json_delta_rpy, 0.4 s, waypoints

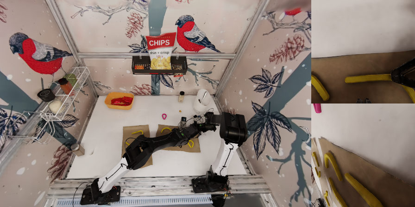R 352 -257 27, 20 79 -58, -15 -56 -81, 0. L 327 -197 63, 69 -18 -70, -24 -97 2, 0. Camera -112 35 858, 67 -7 -74, -8 -100 2

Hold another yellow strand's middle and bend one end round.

{"right": {"position": {"x": 2.4, "y": 2.0, "z": -7.9}, "rotation": {"roll": -0.2, "pitch": -0.3, "yaw": 0.0}}, "left": {"position": {"x": 44.8, "y": 2.3, "z": -11.1}, "rotation": {"roll": -0.3, "pitch": -0.3, "yaw": 0.6}}}
